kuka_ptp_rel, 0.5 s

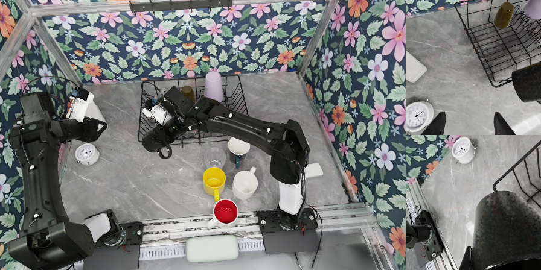R joints 52 108 98 -40 -22 17, 255 130 214, 7 69 -72, 72 -54 -44, 7. L joints 17 65 72 -61 30 28, 289 306 280, 63 -32 -71, -38 -92 7, 50. Camera -162 -8 885, 53 -3 -85, -8 -100 -2

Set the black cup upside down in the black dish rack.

R: PTP_REL {A1 -13.85, A2 -8.55, A3 -27.00, A4 42.86, A5 -22.45, A6 27.61}
R: GRIP(0.0)
L: PTP_REL {A1 -11.04, A2 -4.71, A3 -19.08, A4 36.82, A5 7.23, A6 -51.06}
